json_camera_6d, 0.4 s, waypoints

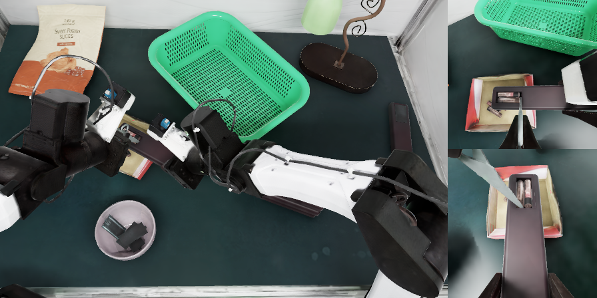R -108 22 719, -65 1 76, 49 -76 43, 47. L -194 -23 645, 27 -24 93, 85 50 -12, 4. Camera 728, 5 -47 -88
{"right": {"position": [-0.108, 0.022, 0.719], "rotation": [-0.578, -0.653, -0.489, 0.494, -0.757, 0.428], "gripper": 0.047}, "left": {"position": [-0.194, -0.023, 0.645], "rotation": [0.442, -0.831, -0.338, 0.855, 0.504, -0.122], "gripper": 0.004}}

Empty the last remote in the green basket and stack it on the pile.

{"right": {"position": [-0.110, 0.022, 0.718], "rotation": [-0.567, -0.657, -0.496, 0.491, -0.754, 0.437], "gripper": 0.000}, "left": {"position": [-0.190, -0.013, 0.647], "rotation": [0.577, -0.728, -0.369, 0.808, 0.575, 0.129], "gripper": 0.000}}
